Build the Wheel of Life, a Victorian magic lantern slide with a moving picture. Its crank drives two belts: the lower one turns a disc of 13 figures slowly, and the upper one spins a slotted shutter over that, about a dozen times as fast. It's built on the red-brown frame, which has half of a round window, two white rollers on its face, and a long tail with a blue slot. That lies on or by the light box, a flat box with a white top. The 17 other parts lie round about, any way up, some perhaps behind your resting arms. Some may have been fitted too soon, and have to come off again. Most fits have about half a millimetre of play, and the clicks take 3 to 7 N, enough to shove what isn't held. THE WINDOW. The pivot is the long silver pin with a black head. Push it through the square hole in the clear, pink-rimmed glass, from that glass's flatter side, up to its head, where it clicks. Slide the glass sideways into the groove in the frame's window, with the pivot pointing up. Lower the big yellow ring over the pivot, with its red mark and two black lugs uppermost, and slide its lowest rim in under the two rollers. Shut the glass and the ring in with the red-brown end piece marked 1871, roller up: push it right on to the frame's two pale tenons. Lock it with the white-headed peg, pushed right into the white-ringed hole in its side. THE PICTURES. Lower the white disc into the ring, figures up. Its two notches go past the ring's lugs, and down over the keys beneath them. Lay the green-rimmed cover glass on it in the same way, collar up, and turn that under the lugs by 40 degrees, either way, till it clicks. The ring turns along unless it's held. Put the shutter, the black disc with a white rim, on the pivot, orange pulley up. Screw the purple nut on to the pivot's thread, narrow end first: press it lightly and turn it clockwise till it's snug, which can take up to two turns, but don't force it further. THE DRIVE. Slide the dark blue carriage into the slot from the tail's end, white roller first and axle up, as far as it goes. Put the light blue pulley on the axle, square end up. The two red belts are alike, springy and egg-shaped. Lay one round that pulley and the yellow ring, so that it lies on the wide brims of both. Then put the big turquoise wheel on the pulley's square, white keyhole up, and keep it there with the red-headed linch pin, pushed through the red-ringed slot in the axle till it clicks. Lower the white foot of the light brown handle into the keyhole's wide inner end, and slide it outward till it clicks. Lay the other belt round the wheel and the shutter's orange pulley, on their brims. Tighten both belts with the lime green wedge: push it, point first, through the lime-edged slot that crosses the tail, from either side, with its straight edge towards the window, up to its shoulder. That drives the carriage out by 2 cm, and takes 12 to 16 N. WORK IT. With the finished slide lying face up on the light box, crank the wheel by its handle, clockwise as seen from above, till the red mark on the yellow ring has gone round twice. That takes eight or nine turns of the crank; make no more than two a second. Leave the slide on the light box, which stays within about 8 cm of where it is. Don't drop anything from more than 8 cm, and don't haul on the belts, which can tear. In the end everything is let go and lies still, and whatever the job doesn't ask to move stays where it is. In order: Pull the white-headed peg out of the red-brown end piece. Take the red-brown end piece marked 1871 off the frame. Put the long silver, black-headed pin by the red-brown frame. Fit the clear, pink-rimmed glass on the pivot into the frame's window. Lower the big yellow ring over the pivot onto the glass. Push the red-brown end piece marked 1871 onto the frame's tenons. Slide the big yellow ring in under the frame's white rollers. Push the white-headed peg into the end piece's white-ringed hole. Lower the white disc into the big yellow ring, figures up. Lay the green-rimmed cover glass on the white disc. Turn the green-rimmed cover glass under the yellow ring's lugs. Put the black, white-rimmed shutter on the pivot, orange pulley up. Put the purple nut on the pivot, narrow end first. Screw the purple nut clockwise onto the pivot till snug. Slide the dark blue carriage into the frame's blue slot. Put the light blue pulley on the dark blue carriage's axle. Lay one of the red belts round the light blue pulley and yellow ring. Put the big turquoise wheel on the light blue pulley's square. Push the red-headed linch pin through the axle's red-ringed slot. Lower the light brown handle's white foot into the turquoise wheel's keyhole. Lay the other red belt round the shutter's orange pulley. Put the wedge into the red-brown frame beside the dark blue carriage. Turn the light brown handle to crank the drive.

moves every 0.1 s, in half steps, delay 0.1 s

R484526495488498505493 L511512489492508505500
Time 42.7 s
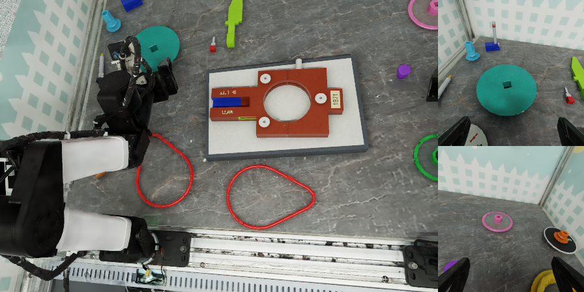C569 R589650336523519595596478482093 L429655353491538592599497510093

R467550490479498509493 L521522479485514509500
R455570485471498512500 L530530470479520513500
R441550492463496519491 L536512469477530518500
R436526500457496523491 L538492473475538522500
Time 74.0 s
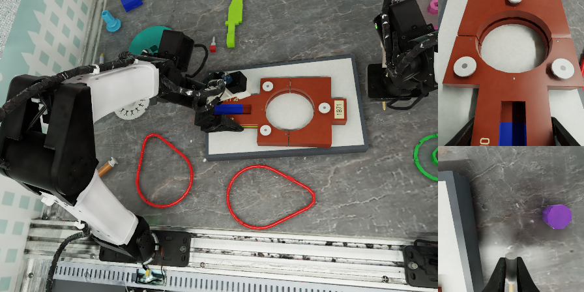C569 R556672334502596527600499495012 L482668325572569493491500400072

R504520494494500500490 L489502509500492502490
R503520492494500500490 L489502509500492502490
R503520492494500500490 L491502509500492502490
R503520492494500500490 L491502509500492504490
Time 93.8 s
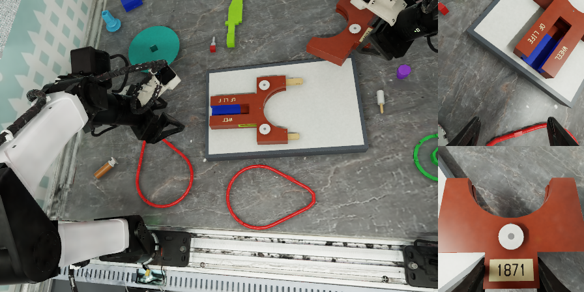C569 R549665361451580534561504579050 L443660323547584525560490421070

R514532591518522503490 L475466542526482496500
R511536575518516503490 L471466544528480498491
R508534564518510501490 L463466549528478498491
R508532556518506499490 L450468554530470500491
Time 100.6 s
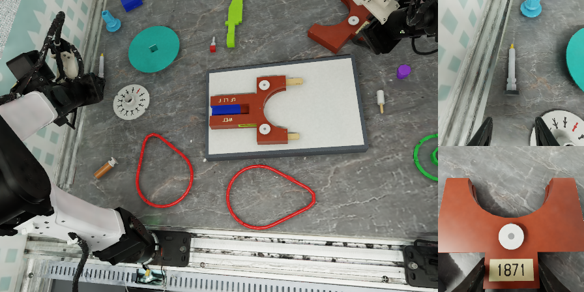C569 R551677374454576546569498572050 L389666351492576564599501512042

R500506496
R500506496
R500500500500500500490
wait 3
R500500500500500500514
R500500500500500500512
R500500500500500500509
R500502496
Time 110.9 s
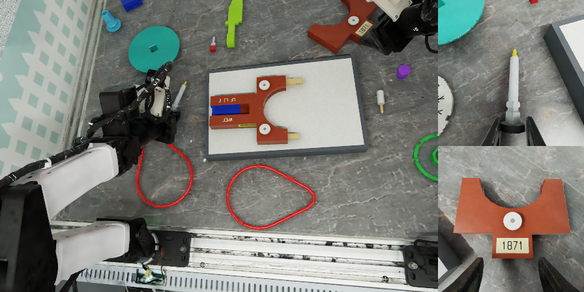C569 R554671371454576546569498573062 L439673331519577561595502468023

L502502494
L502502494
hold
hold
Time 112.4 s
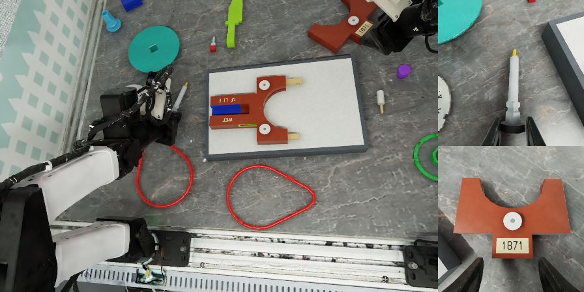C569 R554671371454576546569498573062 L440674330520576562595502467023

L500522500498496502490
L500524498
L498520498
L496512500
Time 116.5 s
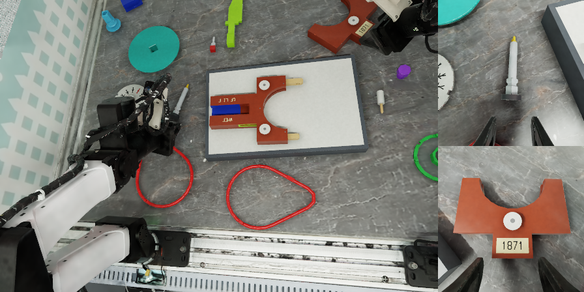C569 R554671371454576546569498573062 L438673323517579559595502470034

L501480514508504499500
L501478516510504499500
L505478518510504499500
L505478516510502499500
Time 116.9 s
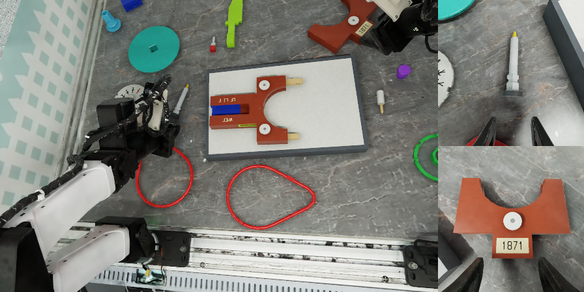C569 R554671371454576546569498573062 L438673323517579559595503469034

L505480516510502499500
L503482516508502497500
L503486514506500498500
L503490512
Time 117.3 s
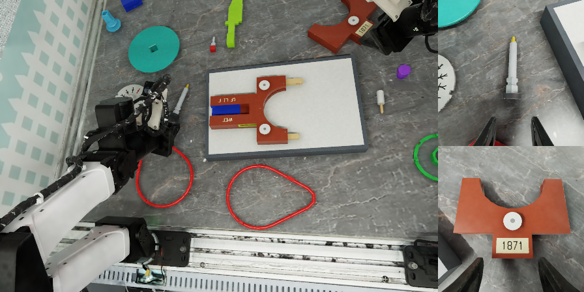C569 R554671371454576546569498573062 L438672323518578561595503469034

L501492510
L500496506
hold
hold
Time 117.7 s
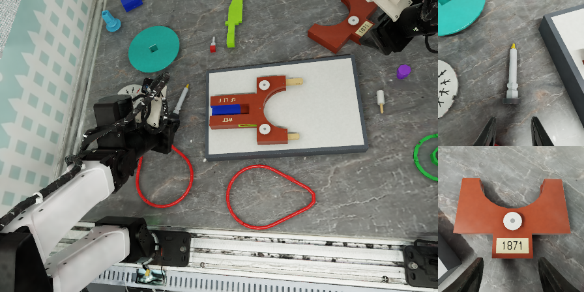C569 R554671371454576546569498573062 L439670325518576562595503469034

L500504498
L498504498
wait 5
L499498486484500503500
L498496472466498506500
L499492482455498509500
L499500488445498512500
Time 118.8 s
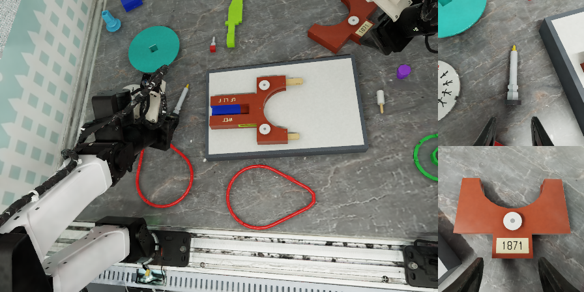C569 R554671371454576546569498573062 L439666327517580557595502469034

L501514490441498514500
L501516488441500516500
L499512488445500518500
L499508492447500518500
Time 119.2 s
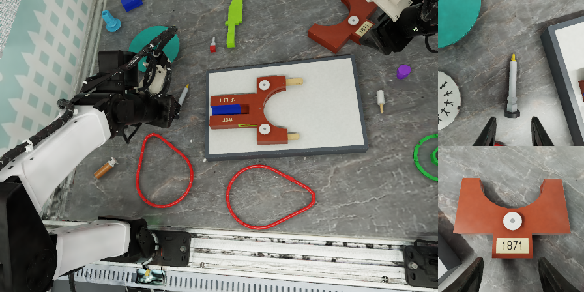C569 R554671371454576546569498573062 L441665333514591538595499468034

L499506492447500518495
L499506490445500520495
L494510474455500517500
L494510468459500517500
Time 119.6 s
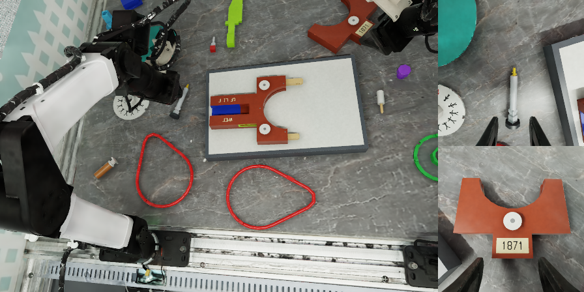C569 R554671371454576546569498573062 L443663341509597522595499468030

L491512462459502515500
L494508474461502515500
L494508474467502514500
L492508466467502514500
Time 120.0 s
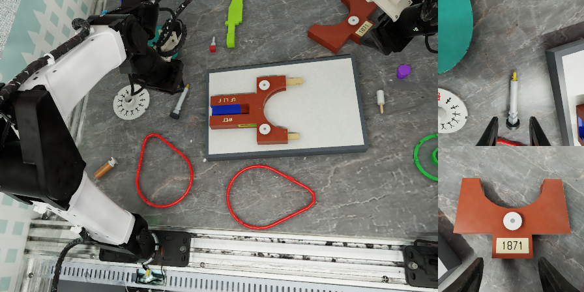C569 R554671371454576546569498573062 L444663343505599512595499468030

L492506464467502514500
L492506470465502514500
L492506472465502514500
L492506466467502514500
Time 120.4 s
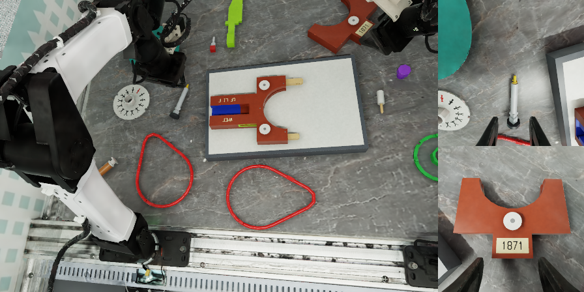C569 R554671371454576546569498573062 L444663346502600504594499467030

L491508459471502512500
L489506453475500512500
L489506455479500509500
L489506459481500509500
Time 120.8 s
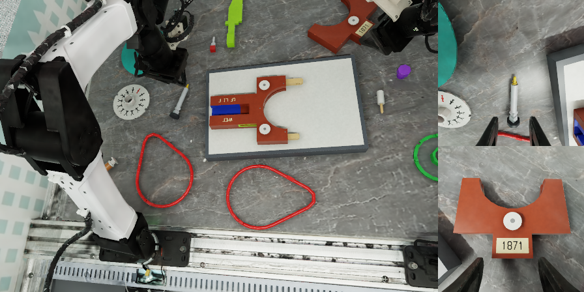C569 R554671371454576546569498573062 L444663345501600499594499467030

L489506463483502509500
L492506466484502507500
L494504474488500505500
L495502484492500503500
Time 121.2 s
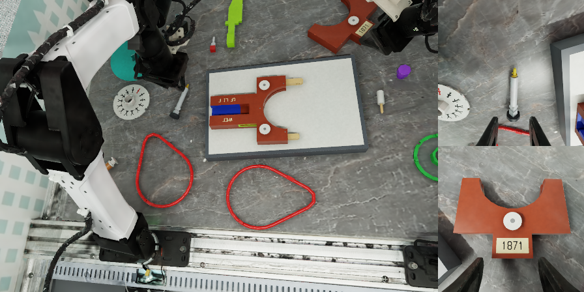C569 R554671371454576546569498573062 L443664342498600493594500467030

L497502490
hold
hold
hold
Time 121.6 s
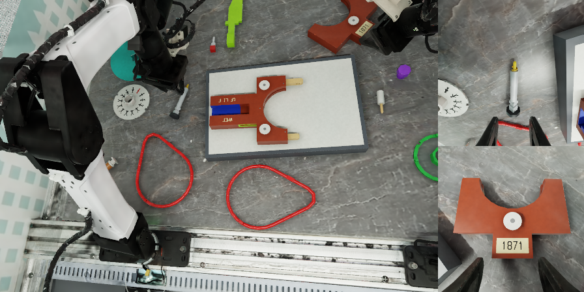C569 R554671371454576546569498573062 L443664341497600491594500467030

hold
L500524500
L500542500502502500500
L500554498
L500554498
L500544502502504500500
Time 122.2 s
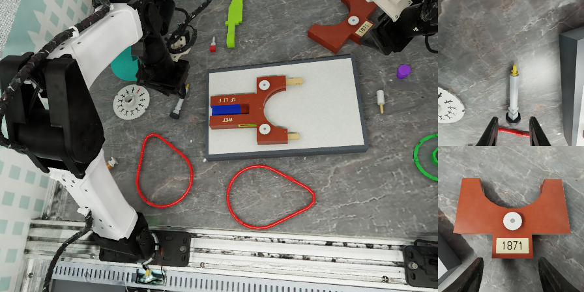C569 R554671371454576546569498573062 L443669340497599490594500467030

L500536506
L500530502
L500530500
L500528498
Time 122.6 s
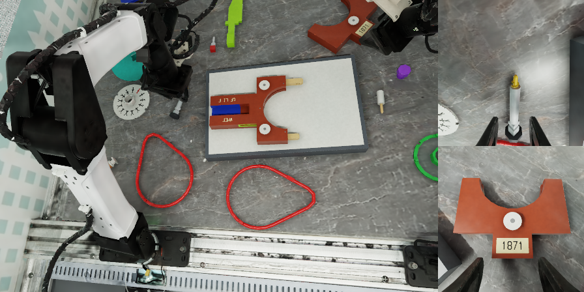C569 R554671371454576546569498573062 L443673340497600492594500466030

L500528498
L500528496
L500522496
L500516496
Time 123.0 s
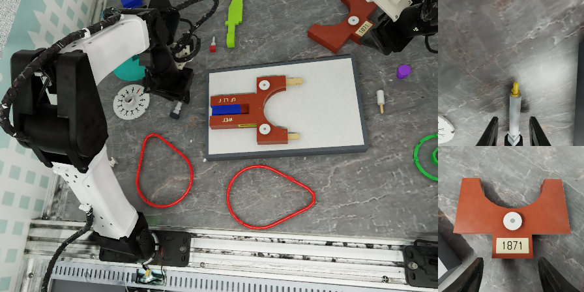C569 R554671371454576546569498573062 L443676340497600492594500466030

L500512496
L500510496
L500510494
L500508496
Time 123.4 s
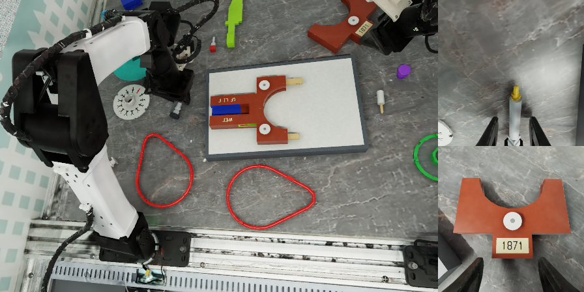C569 R554671371454576546569498573062 L443677340497600492594500466030

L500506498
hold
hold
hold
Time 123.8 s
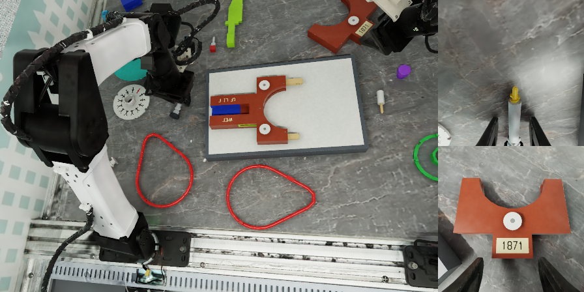C569 R554671371454576546569498573062 L443678340497600492594500465030

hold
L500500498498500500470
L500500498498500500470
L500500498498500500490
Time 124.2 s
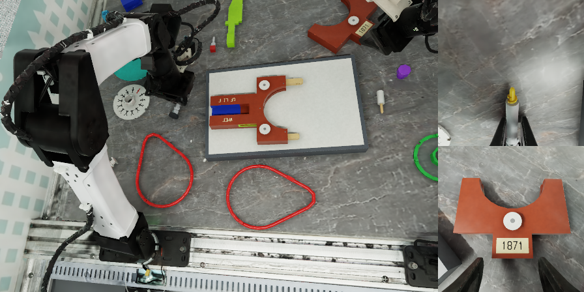C569 R554671371454576546569498573062 L443678340497600492594500465010

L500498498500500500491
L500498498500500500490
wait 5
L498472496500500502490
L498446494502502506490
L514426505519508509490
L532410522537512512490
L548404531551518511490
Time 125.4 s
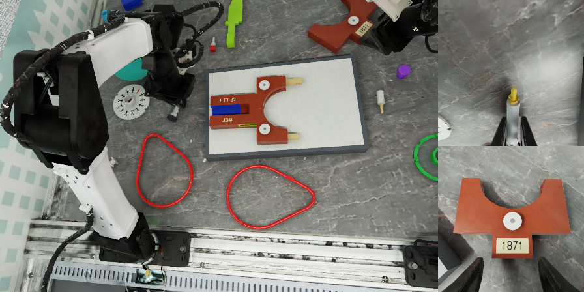C569 R554671371454576546569498573062 L445673338492599494592505460010

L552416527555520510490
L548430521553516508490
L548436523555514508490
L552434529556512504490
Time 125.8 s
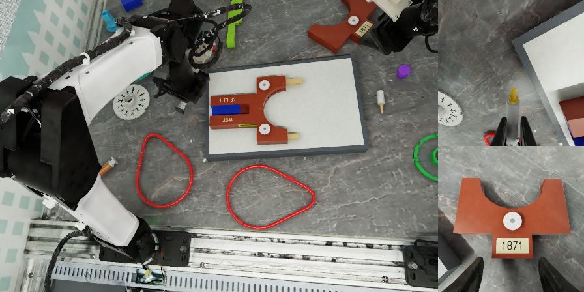C569 R554671371454576546569498573062 L454664337487598515584519449010

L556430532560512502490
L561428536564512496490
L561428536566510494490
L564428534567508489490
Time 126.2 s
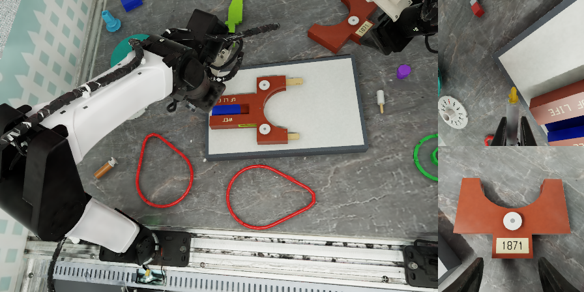C569 R554671371454576546569498573062 L463660335487592537576533445010

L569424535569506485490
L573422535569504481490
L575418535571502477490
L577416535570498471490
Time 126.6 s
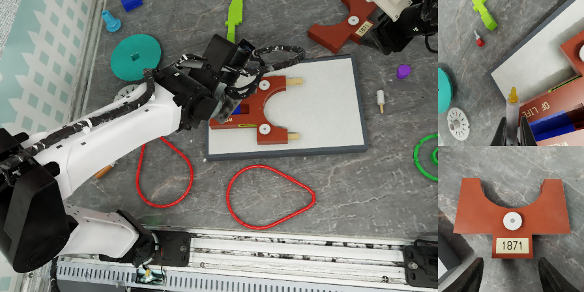C569 R554671371454576546569498573062 L473656334493581558571545446010

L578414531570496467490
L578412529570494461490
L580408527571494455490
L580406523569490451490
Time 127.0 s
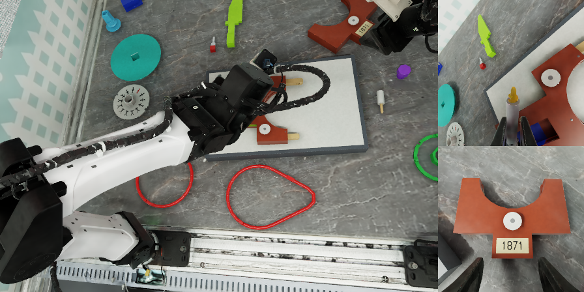C569 R554671371454576546569498573062 L483654332502565576571552453010

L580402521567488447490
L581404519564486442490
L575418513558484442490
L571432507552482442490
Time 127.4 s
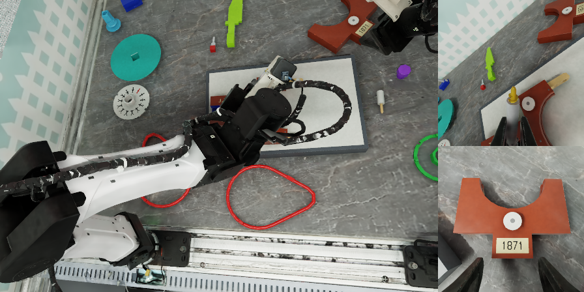C569 R554671371454576546569498573062 L495649331511544589579551465010

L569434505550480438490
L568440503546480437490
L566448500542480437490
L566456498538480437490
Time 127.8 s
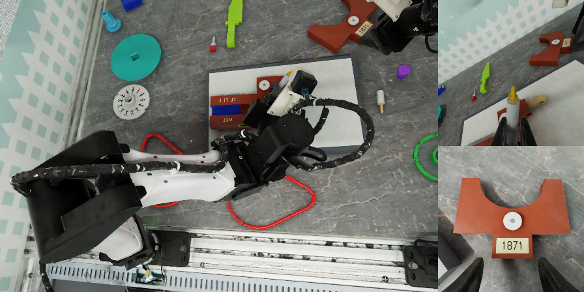C569 R554671371454576546569498573062 L506651329513527595586544476010

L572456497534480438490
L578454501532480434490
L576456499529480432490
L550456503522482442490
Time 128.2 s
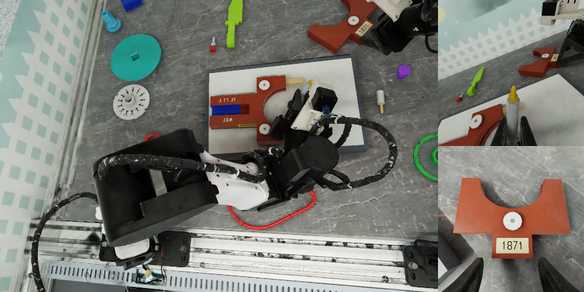C569 R554671371454576546569498573062 L517654326511514598593533485010

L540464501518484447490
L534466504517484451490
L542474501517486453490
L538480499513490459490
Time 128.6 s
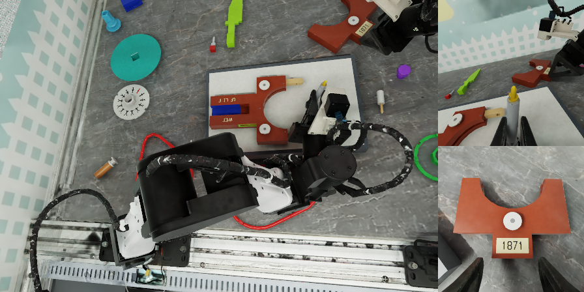C569 R554671371454576546569498573062 L523656326507507600597521492010

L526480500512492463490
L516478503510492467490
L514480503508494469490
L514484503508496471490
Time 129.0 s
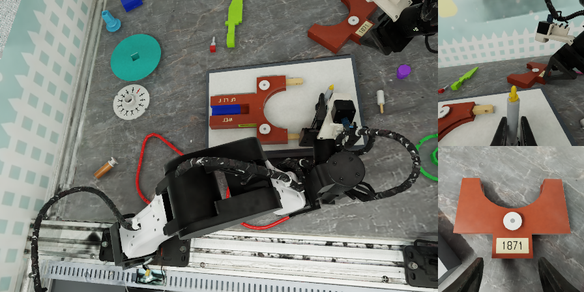C569 R554671371454576546569498573062 L526658325504504600599515496010

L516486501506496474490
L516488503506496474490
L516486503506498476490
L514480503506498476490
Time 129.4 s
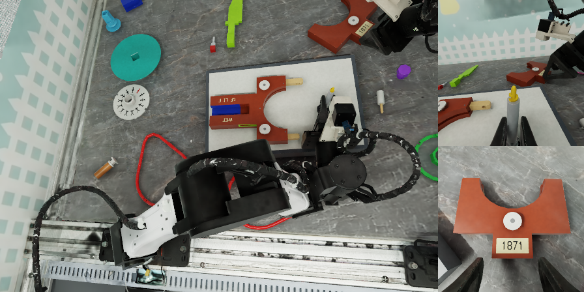C569 R554671371454576546569498573062 L527660325502503600599512497010

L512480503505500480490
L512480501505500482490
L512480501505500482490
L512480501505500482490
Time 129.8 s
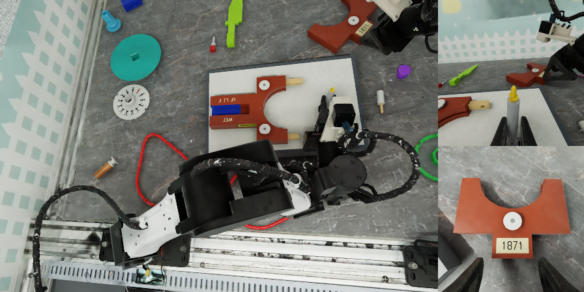C569 R554671371454576546569498573062 L527660325502502600599510498010

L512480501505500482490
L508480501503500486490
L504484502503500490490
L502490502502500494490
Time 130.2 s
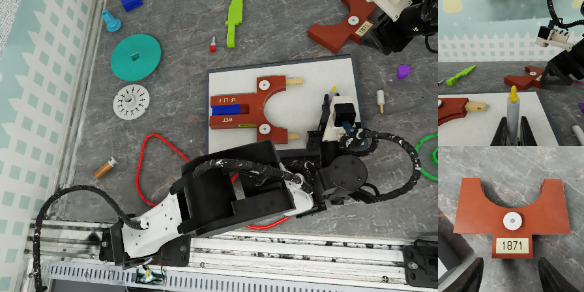C569 R554671371454576546569498573062 L528658325502500600600505498010

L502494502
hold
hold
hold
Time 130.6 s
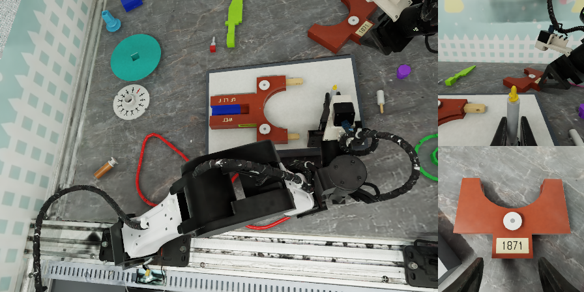C569 R554671371454576546569498573062 L528657325502500600600503498010

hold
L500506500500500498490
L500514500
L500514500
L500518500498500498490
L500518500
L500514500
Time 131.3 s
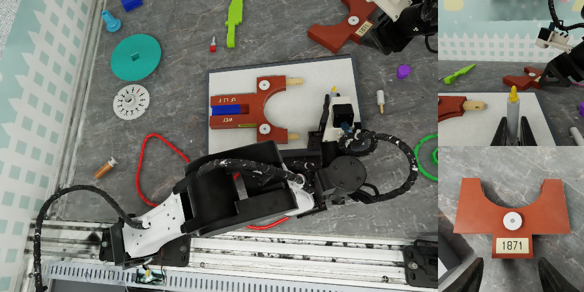C569 R554671371454576546569498573062 L528659325502500600600501498010

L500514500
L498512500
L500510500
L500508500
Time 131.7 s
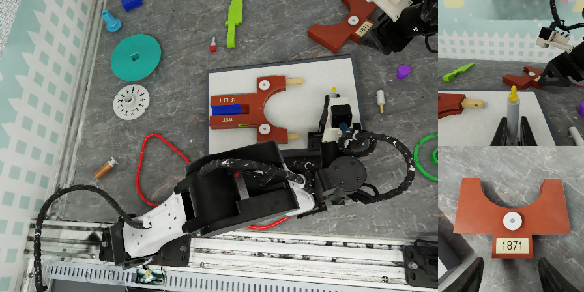C569 R554671371454576546569498573062 L528660325502500600600500498010

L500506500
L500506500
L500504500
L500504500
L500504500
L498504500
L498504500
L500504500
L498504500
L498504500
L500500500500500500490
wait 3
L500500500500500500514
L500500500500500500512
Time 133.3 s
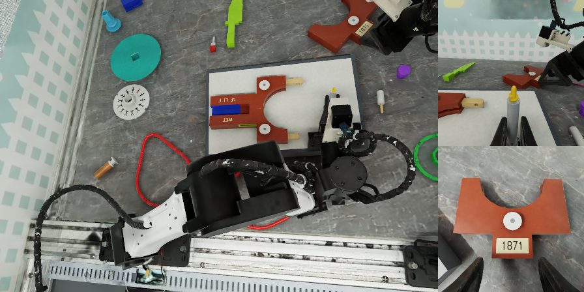C569 R554671371454576546569498573062 L529660326502500600600500498011

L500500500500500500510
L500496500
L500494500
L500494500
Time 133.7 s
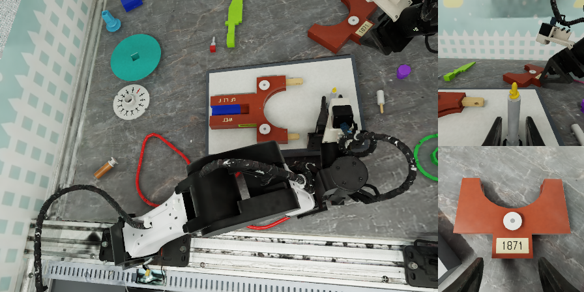C569 R554671371454576546569498573062 L529661325502501600600502498022

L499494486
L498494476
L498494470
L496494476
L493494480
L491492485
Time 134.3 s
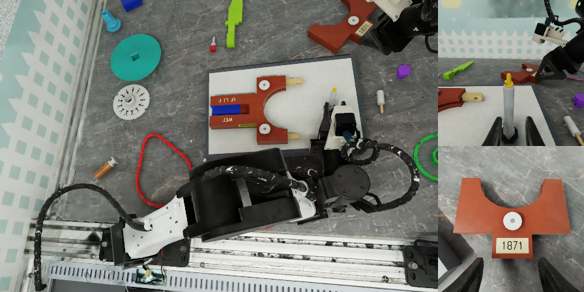C569 R554671371454576546569498573062 L530661322503501600600502497022

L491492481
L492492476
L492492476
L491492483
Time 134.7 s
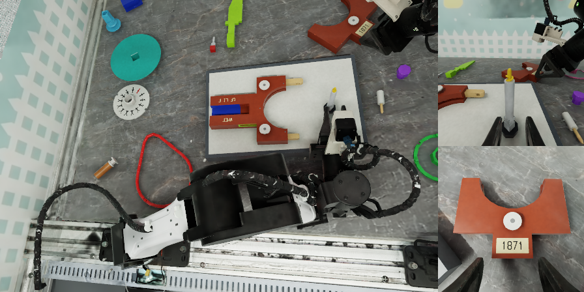C569 R554671371454576546569498573062 L529661319503501600600502497022

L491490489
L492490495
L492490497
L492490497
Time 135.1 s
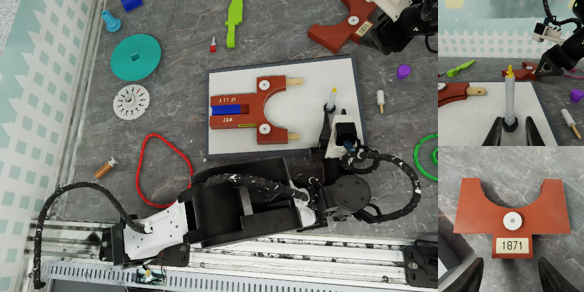C569 R554671371454576546569498573062 L529661318503501600600502497022

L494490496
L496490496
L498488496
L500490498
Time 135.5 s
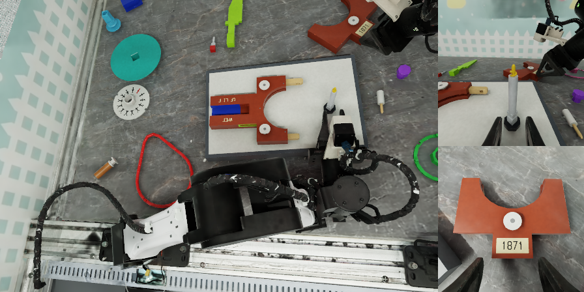C569 R554671371454576546569498573062 L528661318502500600600502498022

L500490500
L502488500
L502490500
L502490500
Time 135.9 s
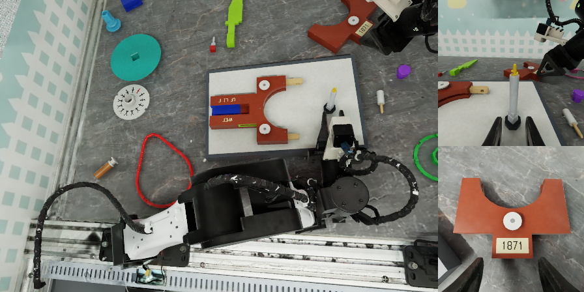C569 R554671371454576546569498573062 L528661317502500600600501498022

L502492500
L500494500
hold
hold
